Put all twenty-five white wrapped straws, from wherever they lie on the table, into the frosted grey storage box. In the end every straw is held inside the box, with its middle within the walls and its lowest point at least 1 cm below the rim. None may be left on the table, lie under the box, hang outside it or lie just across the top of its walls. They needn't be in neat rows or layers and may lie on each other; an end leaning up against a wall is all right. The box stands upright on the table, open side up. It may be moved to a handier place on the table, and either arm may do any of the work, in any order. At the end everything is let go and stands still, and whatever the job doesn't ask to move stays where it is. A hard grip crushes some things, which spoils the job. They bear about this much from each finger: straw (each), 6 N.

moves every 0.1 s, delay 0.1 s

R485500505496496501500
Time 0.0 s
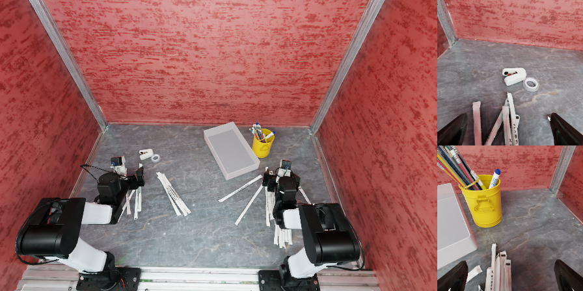C551 R571698378516531594599497484090 L414699381500534594600492502090

R471500509491493501500
R462499513489491502500
R459495515488490502460
R460498513486491502460
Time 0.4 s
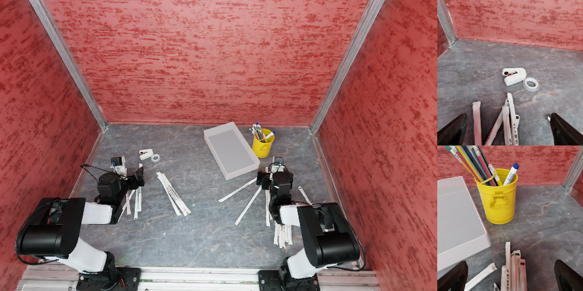C551 R561698382507539592600497493073 L414699381500534594600492502090

R459503511484490501468
R457504510483490501489
R457508509482490500494
R457512508481490500500
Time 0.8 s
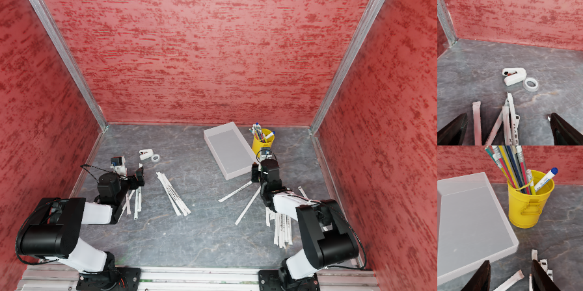C551 R547695388497549587600497505041 L414699381500534594600492502090

R457513507480490499500
R457512507480489498500
R458510507481489498500
R458510506481489497500
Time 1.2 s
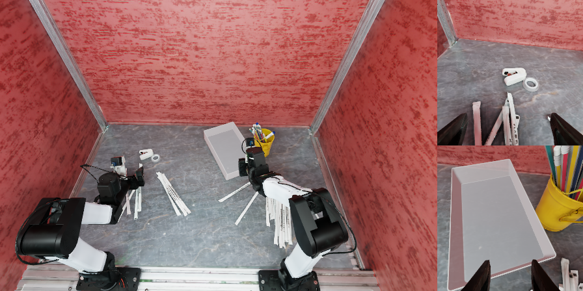C551 R533696393488562578599498517041 L414699381500534594600492502090

R458511505481489496500
R460510504482489496500
R472510500485492496500
R479510497487493496500
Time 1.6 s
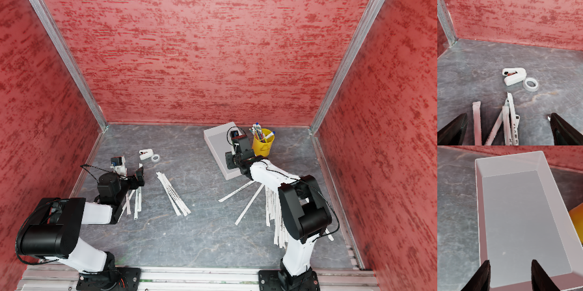C551 R520696397481572567596500528041 L414699381500534594600492502090

R482509497488494496500
R481507499490494496500
R482506500491494496500
R485506498492495497500
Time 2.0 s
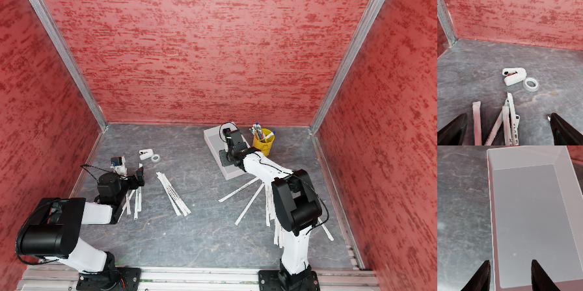C551 R515697398480577560595499532041 L414699381500534594600492502090

R488505498493495497500
R489505498493496497500
R489504499494496498500
R489504499495496498500
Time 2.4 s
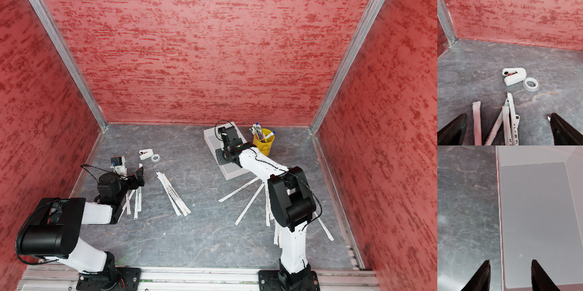C551 R512698399480580556594499535041 L414699381500534594600492502090

R490504498495496498500
R492504498496497498500
R494503498496498499500
R496503498497498499500
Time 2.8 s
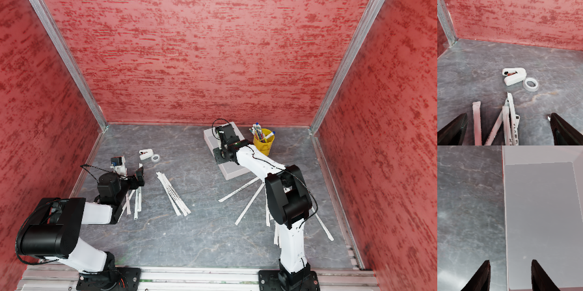C551 R510698399479582554593499537041 L414699381500534594600492502090

R497503498497499499500
R497503499
R497502499
R497502499
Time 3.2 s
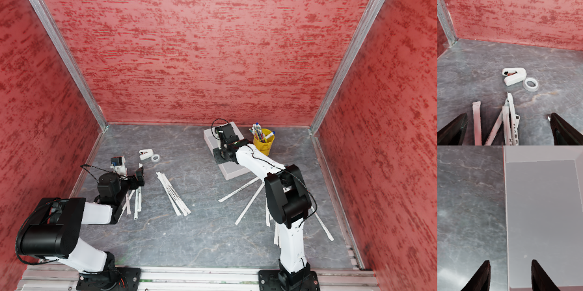C551 R509698399479583552593499537041 L414699381500534594600492502090

R498501499
hold
hold
hold
